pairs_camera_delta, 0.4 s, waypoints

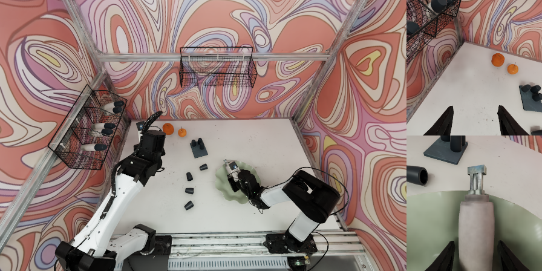R 154 205 943, -33 -26 91, 86 -48 17, 51. L -228 36 737, -36 -28 89, 91 -31 27, 54. Camera 896, -1 -63 -78

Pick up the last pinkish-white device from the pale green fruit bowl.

R: position x=+0 y=+0 z=+0 grip=-1 | L: position x=+120 y=-23 z=+118 rotation rx=-15.7 ry=+16.4 rz=+7.2 grip=-1
